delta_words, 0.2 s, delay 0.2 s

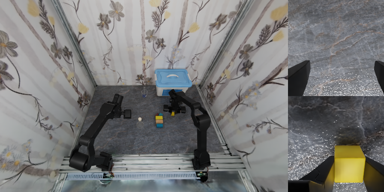R 260 874 517, 0 100 -3, 99 -1 -11, 22. L -175 729 410, 0 93 36, 100 0 0, 64. Camera 894, 0 77 63, 100 0 0

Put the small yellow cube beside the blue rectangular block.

R left 9 up 35 near 9 tipaway 0 close 7 L right 0 tipaway 0 open 1
